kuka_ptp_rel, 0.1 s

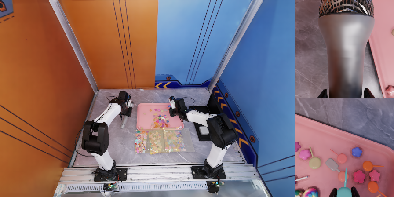R joints 23 105 61 -1 4 0, 442 -129 69, 68 21 -70, 34 -94 4, 17. L joints -11 99 75 -43 1 4, 393 223 106, 38 -8 -92, -26 -96 -2, 42. Camera -142 63 887, 66 0 -75, -2 -100 -2

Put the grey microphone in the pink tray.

R: PTP_REL {A1 -1.95, A2 -1.40, A3 -1.74, A4 0.20, A5 -0.90, A6 -0.87}
R: GRIP(12.5)
L: PTP_REL {A1 -1.97, A2 1.97, A3 2.43, A4 -0.77, A5 -0.88, A6 -3.46}
L: GRIP(37.4)
